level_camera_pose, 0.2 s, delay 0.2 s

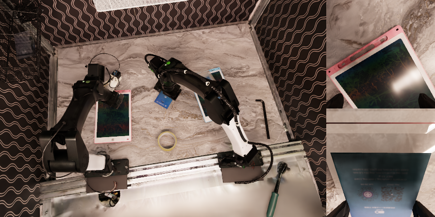R 5 891 362, -5 100 -5, 86 2 -51, 76. L -254 832 326, 7 97 24, 89 5 -46, 92. Camera 918, -1 95 31, 100 2 0
R501723341495600495586502449076 L437708331507597524589505454092

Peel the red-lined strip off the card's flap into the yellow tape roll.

R502723340496600496585502448092 L438709328509599513586499450092
